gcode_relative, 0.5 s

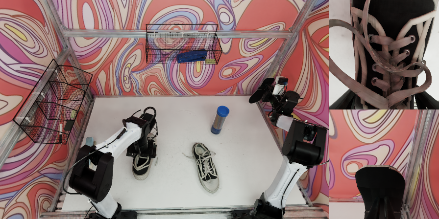R 581 -478 241, 100 0 -1, 0 -100 -1, 6. L 254 188 96, -2 1 -100, -7 -100 -1, 81. Camera -132 95 884, 65 -2 -76, -2 -100 0

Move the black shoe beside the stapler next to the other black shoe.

T1 G91 G1 X0.0 Y0.0 Z0.0 A0.0 B0.0 C0.0 S0.0
T2 G91 G1 X0.1 Y0.6 Z1.0 A0.0 B-0.2 C0.5 S40.0
